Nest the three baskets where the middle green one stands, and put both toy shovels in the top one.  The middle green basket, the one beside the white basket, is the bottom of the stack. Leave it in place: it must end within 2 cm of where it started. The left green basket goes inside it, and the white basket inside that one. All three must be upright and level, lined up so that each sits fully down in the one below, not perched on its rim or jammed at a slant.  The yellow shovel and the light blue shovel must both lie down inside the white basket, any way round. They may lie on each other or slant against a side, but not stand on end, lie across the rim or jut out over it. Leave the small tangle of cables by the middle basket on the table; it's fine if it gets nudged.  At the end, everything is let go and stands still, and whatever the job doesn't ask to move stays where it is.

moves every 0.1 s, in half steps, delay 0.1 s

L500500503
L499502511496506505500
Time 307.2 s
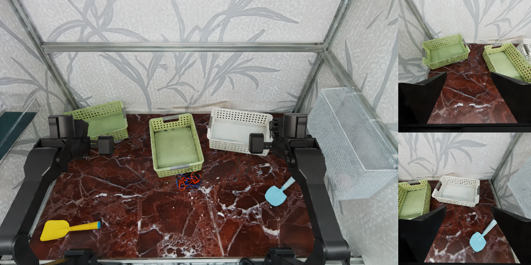C550 R559654371501564577600500498086 L407659372501567574600501498086

L497504520494512509500
L495504529494518515500
L493506540492522519500
L491510547489526521500
L488516554488532524500
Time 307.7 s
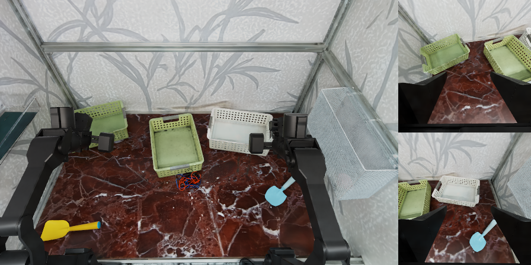C550 R559654371501564577600500498086 L405660380504572569597513482086

L485522559488536524500
L481526565488540524500
L477532565490542523500
L474540565490542523500
L473546566491544522500
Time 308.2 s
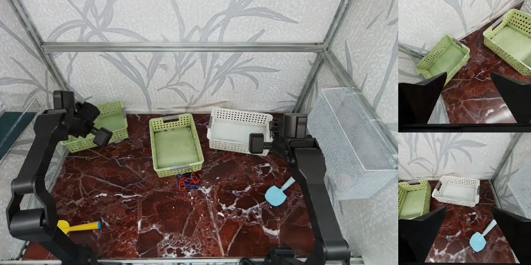C550 R559654371501564577600500498086 L399668396512580559581526448086

L469552561492544519500
L467556558493544518500
L467558553497542515500
L467556546498540514500
L471556537499536511500
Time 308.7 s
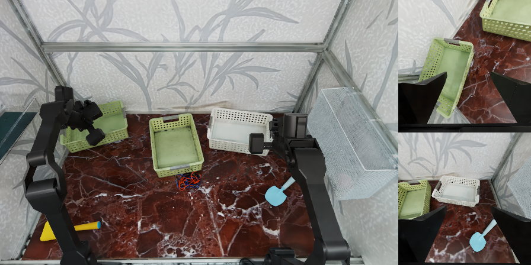C550 R559654371501564577600500498086 L392683410521585549553532421086

L474552532499532508500
L478546527500528507500
L481540522501524504500
L485530514501518504500
L492516509501510502500
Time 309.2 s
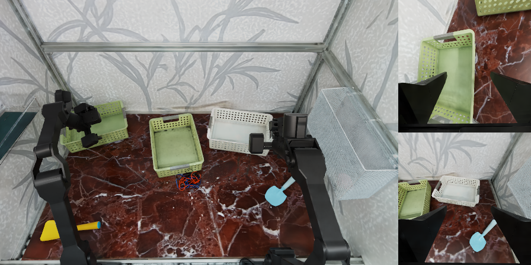C550 R559654371501564577600500498086 L386694415528586543532534411086

L497506502
hold
hold
hold
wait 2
L500504500500500500464
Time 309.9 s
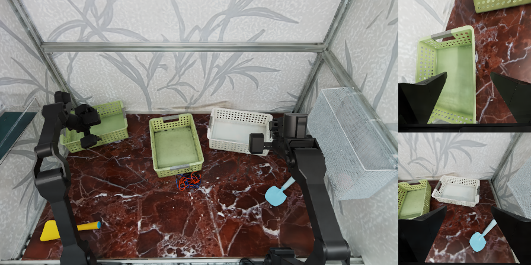C550 R559654371501564577600500498086 L386695416529586542530534411086

L500510500498500501464
L500520500497500500479
L501526502
L498532501496500498505
L501530502
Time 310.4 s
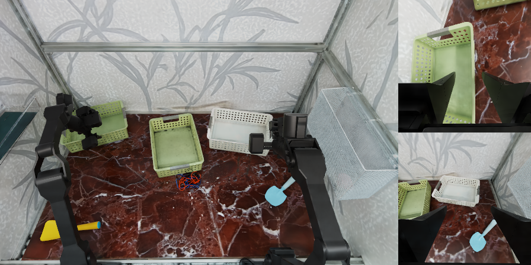C550 R559654371501564577600500498086 L386700416529586541530533410049

L501528502
L500530500497500500500
L500522500
L500518500
L498512501497500500460
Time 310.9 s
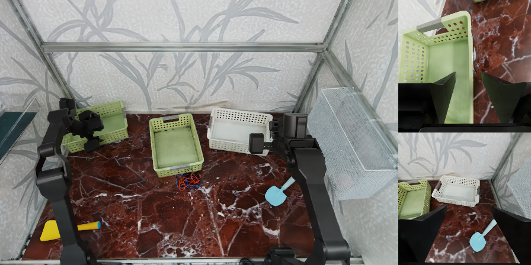C550 R559654371501564577600500498086 L386705416529587540531531410049

L500504500497500500460
L500502500498500501466
L500502500500500500488
hold
hold
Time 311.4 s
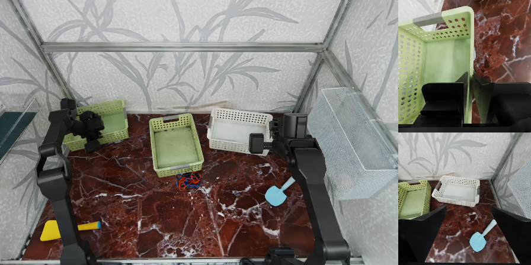C550 R559654371501564577600500498086 L386706416529587539531530410003

hold
L507502492500504500498
L516502488500506500498
L522500483500508500498
L524502482500510500498
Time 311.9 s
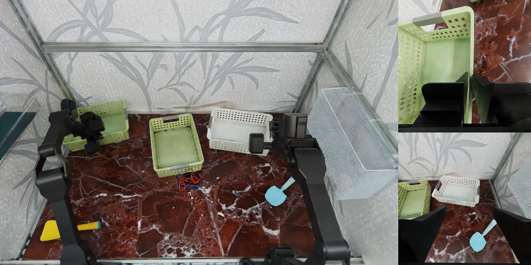C550 R559654371501564577600500498086 L388706414531587538528530409003

L518502484500508500498
L519500485500508500498
L522502483500510500498
L521500484500508500498
L516500485500508500498
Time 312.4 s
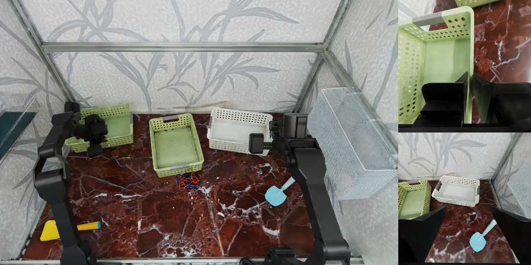C550 R559654371501564577600500498086 L393706410534587536521530407003

L517500487500508500498
L508500491500504500518
L505498496500502500518
L501500502500500500515
hold
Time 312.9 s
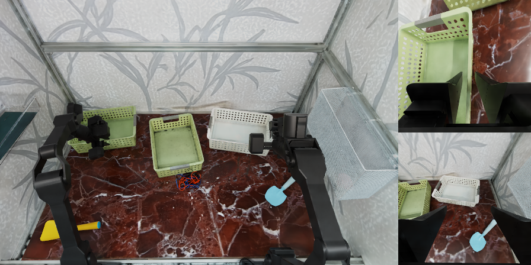C550 R559654371501564577600500498086 L396706408535587534518530406020

hold
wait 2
L500500500499496508500
L499502498496494518500
L499502498493490528500
L496500501493488533500
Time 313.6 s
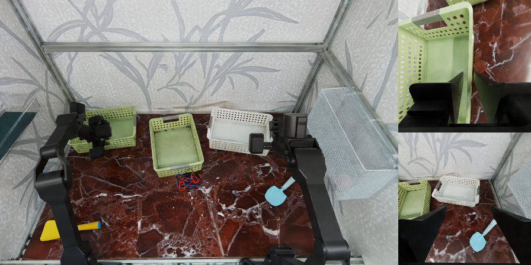C550 R559654371501564577600500498086 L395706408524591533517530406020

L497500500493486533500
L496498498493486533500
L496500498493486533500
L496498498492488536500
L497500500491488534500
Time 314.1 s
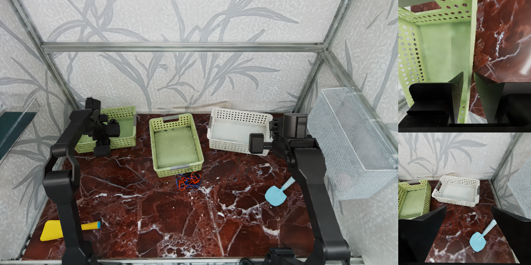C550 R559654371501564577600500498086 L394706408492596528517529406020

L497500500493486533500
L496500498495488529500
L496500498494490525500
L497498500497496512500
hold
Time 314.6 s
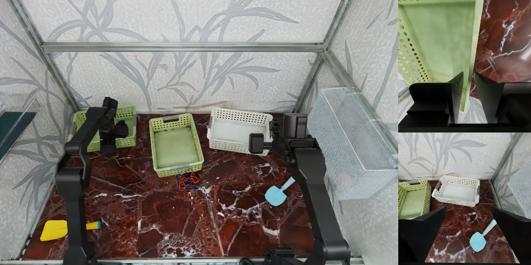C550 R559654371501564577600500498086 L394706407468592522517528406020

L499502498500500500480
L503500500500500500480
L500502500500500500494
hold
hold
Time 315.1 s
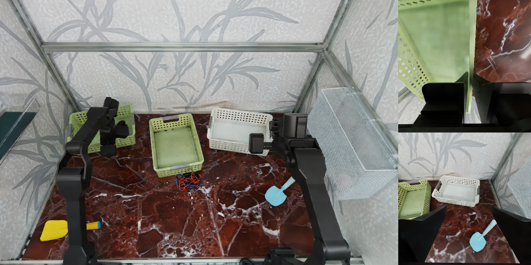C550 R559654371501564577600500498086 L394706407469592522518529406003

hold
L500492497
L500484497
L500462487500504500498
L497444480500508500498
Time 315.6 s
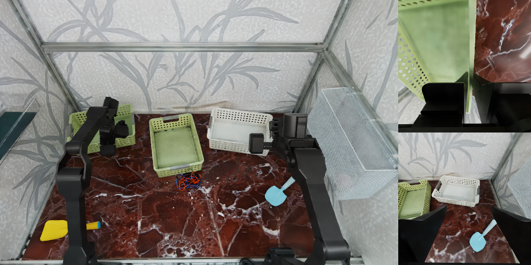C550 R559654371501564577600500498086 L394703406469593522518528406003

L493428465501518502498
L489420453501528502498
L487414444501534502498
L485412441501536502498
L486414443501536504498
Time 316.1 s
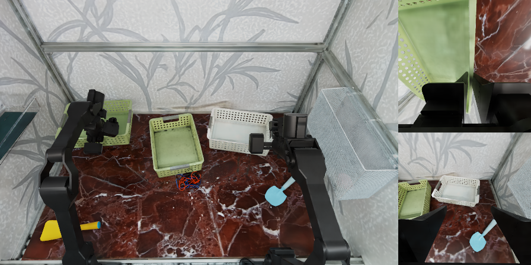C550 R559654371501564577600500498086 L391683395475592529495528404003

L487418444501534504498
L493442458501524502498
L495460471500516500498
L499482488500508500498
L499492496
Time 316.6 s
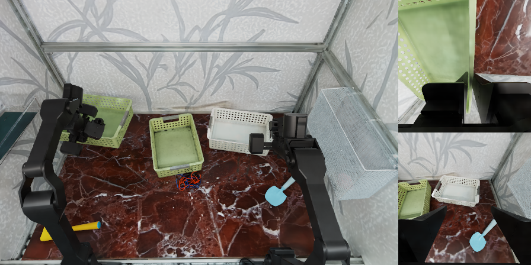C550 R559654371501564577600500498086 L389669387480592533477528407003

hold
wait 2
L509502506500506500498
L532506516498520501498
L563512530497540502498
L593516540494558502498
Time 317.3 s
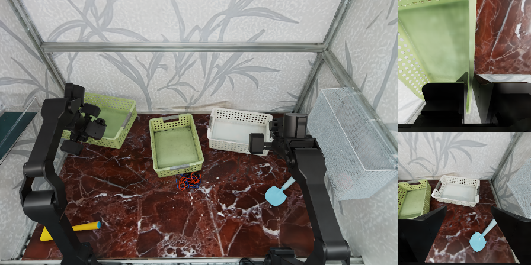C550 R559654371501564577600500498086 L395671389484593534465527410003

L617522541494570502498
L635524538495578504498
L644526531496582505498
L647524521499584506498
L637524511501576504498
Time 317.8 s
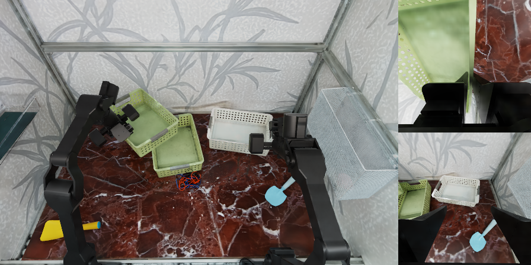C550 R559654371501564577600500498086 L428677398506594533416523451003

L618520503501566502498
L592516498503550500498
L556512497503532500498
L522504499500512500498
L504502499
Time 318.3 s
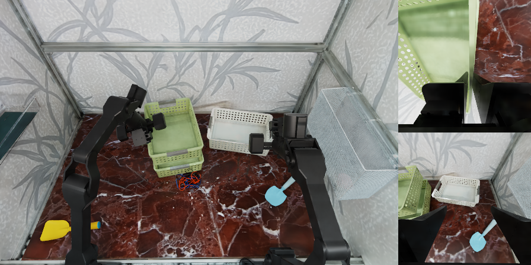C550 R559654371501564577600500498086 L448681398518594530404523486003

hold
hold
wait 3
L503506500
L504510502502502499498
L504512502
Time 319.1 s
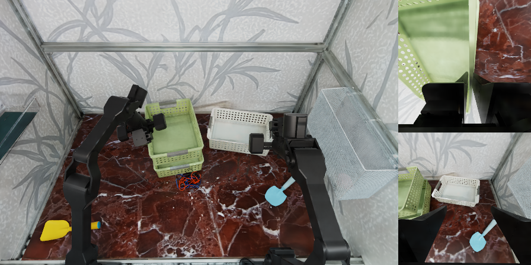C550 R559654371501564577600500498086 L448682398518594529404523486003

L503514500
L503518500
L500520500
L501510502
L500510500
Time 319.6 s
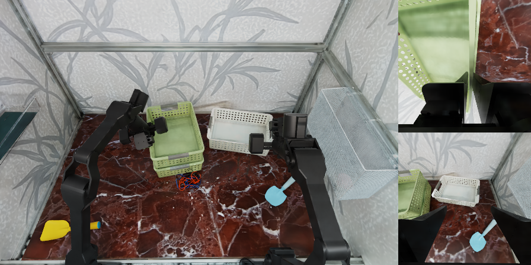C550 R559654371501564577600500498086 L449686398519594530404524486003

L498514501
L500512500
L500510500
L501512502
L501512502
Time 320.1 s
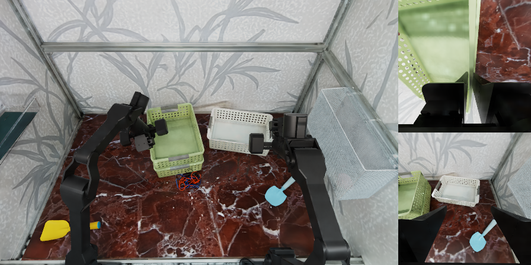C550 R559654371501564577600500498086 L448690398519594530404524486003

L500510500
L498512501
L498512501
L500510503
L500510500
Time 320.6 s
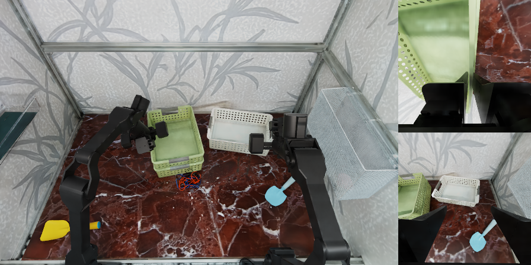C550 R559654371501564577600500498086 L448693398519594530404524486003

L500512500
L498506501
L500504500
L500508500
L500508500
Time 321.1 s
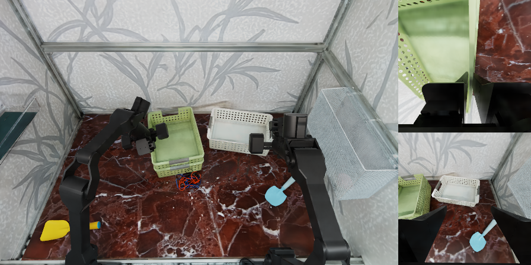C550 R559654371501564577600500498086 L448695398519594530404524486003

L498510501
L498504501
L500506503
L500506500
L500508500
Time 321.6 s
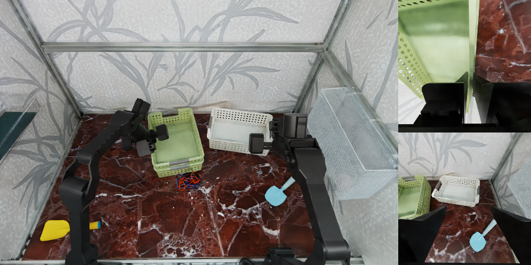C550 R559654371501564577600500498086 L448697398519594530404524486003

L500510500
L500506500
L500508500
L498508501
L500508500
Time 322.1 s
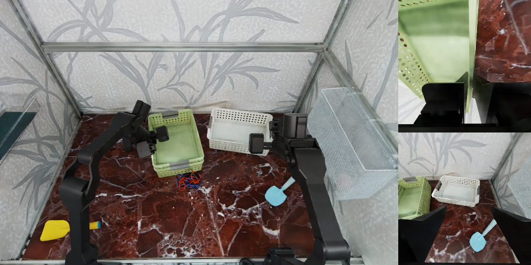C550 R559654371501564577600500498086 L448698398519594530404524486003

L500504500
L500504500
hold
L497504500
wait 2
L500500500500500500522
L500498500501500502522
L499492498501500502518
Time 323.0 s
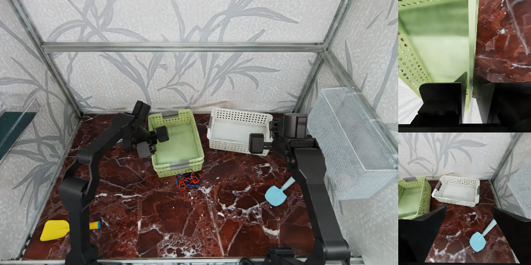C550 R559654371501564577600500498086 L449699398519593530404524487027

L498488497
L498480497500500500508
L498478497500500500508
L496470495500500500511
L498460497502500499506
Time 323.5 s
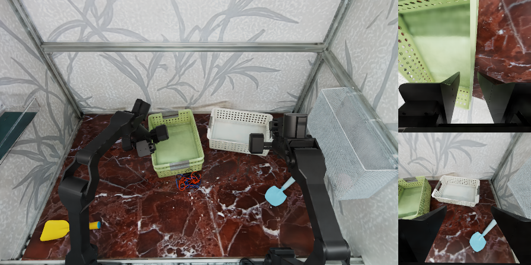C550 R559654371501564577600500498086 L448695397519594530404524487036

L499464498502500499514
L499474498500500500509
L499486498500500500505
L500494500
hold
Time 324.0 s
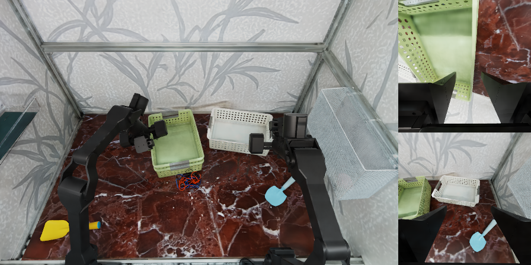C550 R559654371501564577600500498086 L448689397519593530404524486049

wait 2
L496498498500496500500
L493498498499492498500
L492498496499490498500
L488498497498486497500
L486498495496482495500
L482500493495478496500
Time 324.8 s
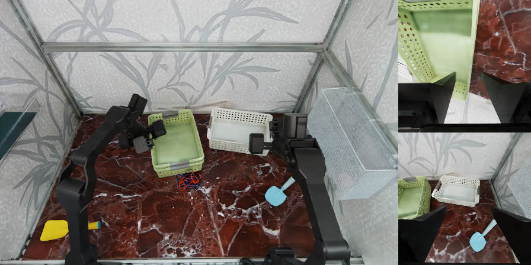C550 R559654371501564577600500498086 L446689396518594530406525477049

L480500490495474496500
L479500489494472495500
L476500488494470495500
L473500488494468492500
L472500486494464492500
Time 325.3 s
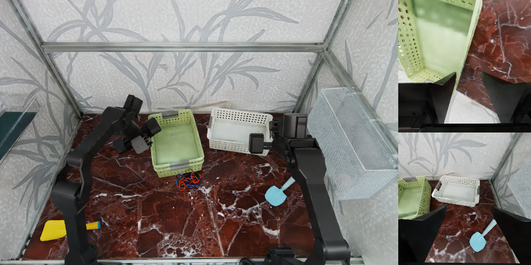C550 R559654371501564577600500498086 L440689394514595530416527453049

L469500486494460492500
L468502484494458492500
L467502480494456492500
L464502480494454492500
L463502478493452490500
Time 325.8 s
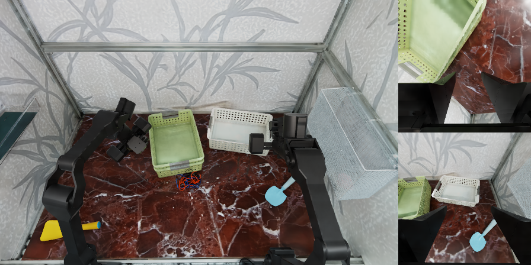C550 R559654371501564577600500498086 L432690389509595529441528424049

L463502475493450490500
L463502475496448491500
L462504474496446491500
L461506472496446491500
L460504470497444490500
